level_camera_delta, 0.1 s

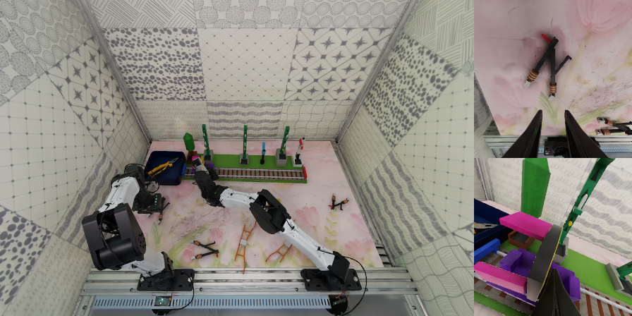R -159 811 623, -16 22 96, 91 -34 23, 0. L -350 791 375, 3 100 5, 100 -3 8, 34. Camera 878, 0 76 64, 100 0 0

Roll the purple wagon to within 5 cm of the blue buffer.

R489502496498499498500 L500500500500500500499
